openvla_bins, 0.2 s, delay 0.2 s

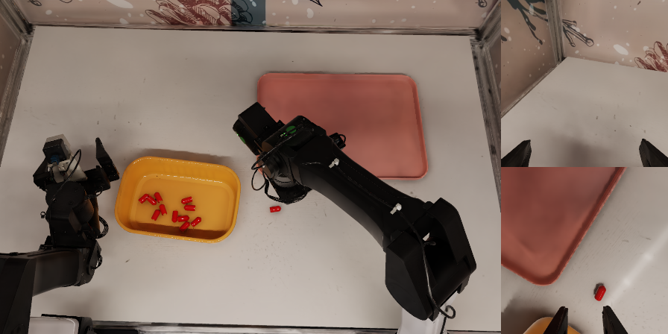R 75 26 885, 12 20 97, 51 83 -23, 27. L -344 -31 885, -29 -78 55, 95 -28 10, 88. Camera 930, 0 -37 -93

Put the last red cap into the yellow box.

126 133 137 129 128 128 82 128 128 128 128 128 128 255
